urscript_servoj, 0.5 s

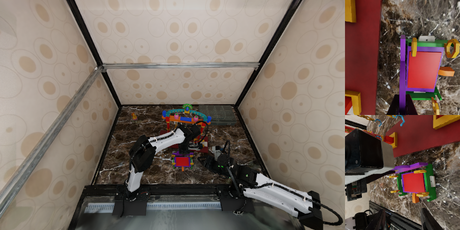R joints 58 30 19 -23 7 77, 148 -112 144, 55 63 -55, -12 -59 -80, 43. L joints -53 113 93 -66 -1 36, 226 -13 103, 3 -4 -100, -100 2 -3, 5. Camera -126 71 897, 65 -2 -76, -2 -100 0
servoj([1.0196, 0.5206, 0.3336, -0.4021, 0.1233, 1.3397]) # right
rq_move(136) # right
servoj([-0.9322, 1.9711, 1.6256, -1.1596, -0.0100, 0.6308]) # left
rq_move(241) # left

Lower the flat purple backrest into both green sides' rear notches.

rq_move(135) # right
servoj([-0.9316, 1.9908, 1.6708, -1.2185, -0.0042, 0.6458]) # left
rq_move(255) # left
